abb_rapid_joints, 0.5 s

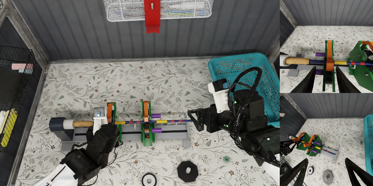R joints 14 66 60 -32 -18 10, 322 -158 263, 63 50 -59, 39 -86 -32, 91. L joints -40 70 41 -16 -36 -26, 313 174 172, 82 7 -56, 6 -100 -4, 46. Camera -16 -7 924, 53 7 -85, 2 -100 -7
T_ROB_R: MoveAbsJ [14.2,66.3,60.5,-31.9,-17.9,9.6], vmax, fine, tool0;
T_ROB_R: g_MoveTo 91.0;
T_ROB_L: MoveAbsJ [-39.7,69.7,41.4,-15.9,-35.7,-26.1], vmax, fine, tool0;
T_ROB_L: g_MoveTo 46.1;

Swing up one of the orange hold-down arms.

T_ROB_L: MoveAbsJ [-37.6,71.1,42.1,-11.0,-32.5,-23.5], vmax, fine, tool0;
T_ROB_L: g_MoveTo 36.6;
